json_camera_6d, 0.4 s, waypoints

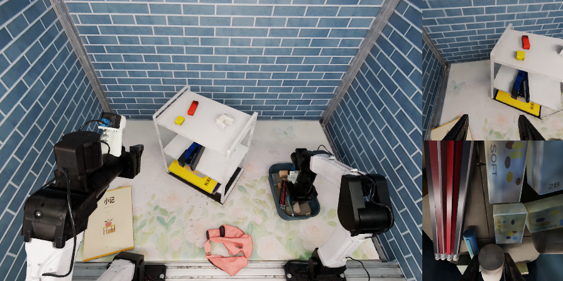R 343 252 899, -1 78 62, 100 -2 4, 26. L -213 19 581, 13 -38 91, 99 14 -8, 55. Camera 893, 1 -64 -77
{"right": {"position": [0.343, 0.252, 0.899], "rotation": [-0.041, -0.623, 0.781, 0.999, -0.016, 0.039], "gripper": 0.026}, "left": {"position": [-0.213, 0.019, 0.581], "rotation": [0.098, -0.913, -0.396, 0.987, 0.141, -0.082], "gripper": 0.055}}

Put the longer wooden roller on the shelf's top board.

{"right": {"position": [0.346, 0.223, 0.872], "rotation": [0.003, -0.602, 0.799, 1.000, -0.012, -0.013], "gripper": 0.015}, "left": {"position": [-0.213, 0.020, 0.585], "rotation": [0.091, -0.921, -0.379, 0.987, 0.133, -0.086], "gripper": 0.057}}
